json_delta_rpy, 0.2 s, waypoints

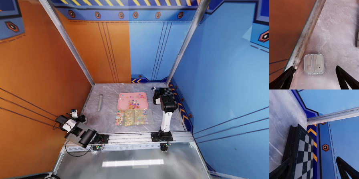R 503 -409 100, 74 -64 -21, 0 -31 95, 91. L 179 512 87, 57 21 -79, 35 -94 1, 85. Camera -130 -42 892, 65 -2 -76, -3 -100 0

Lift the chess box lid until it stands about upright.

{"right": {"position": {"x": -1.0, "y": -3.2, "z": -9.9}, "rotation": {"roll": 0.0, "pitch": -1.3, "yaw": 0.0}}, "left": {"position": {"x": 6.6, "y": 13.1, "z": -9.5}, "rotation": {"roll": 2.3, "pitch": -1.3, "yaw": 2.2}, "grip": 0.85}}
